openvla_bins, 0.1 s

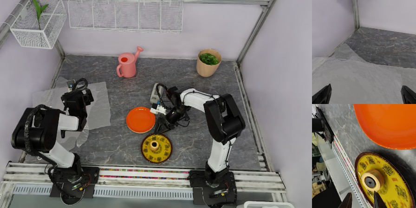R 9 132 895, -64 71 27, 50 12 86, 29. L -404 -59 978, -38 -58 72, 92 -28 26, 92. Camera 901, 3 -54 -84

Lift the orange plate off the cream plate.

123 114 137 145 144 116 79 128 128 128 128 128 128 255
